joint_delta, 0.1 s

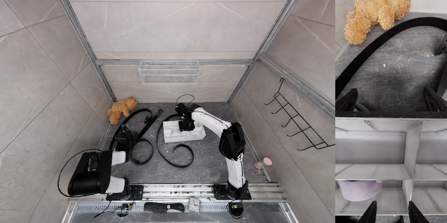R joints 35 123 107 -70 3 29, 361 -65 101, 8 -1 -100, 10 -100 1, 46. L joints 4 86 17 39 -10 -2, 352 356 63, 83 23 -51, 24 -97 -5, 94. Camera -50 66 798, 65 -1 -76, -1 -100 0

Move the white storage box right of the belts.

R483451458542518481490
